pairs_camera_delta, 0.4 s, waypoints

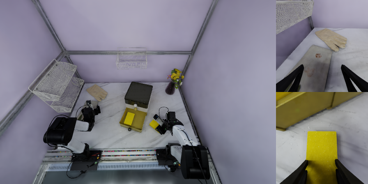R 173 294 875, -39 31 86, 67 -55 50, 55. L -419 137 937, -33 -44 84, 95 -16 28, 95. Camera 891, 1 -63 -77

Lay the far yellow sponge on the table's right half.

R: position x=-4 y=+3 z=+16 rotation rx=+3.2 ry=-2.9 rz=-1.2 grip=-40 | L: position x=+0 y=+0 z=+0
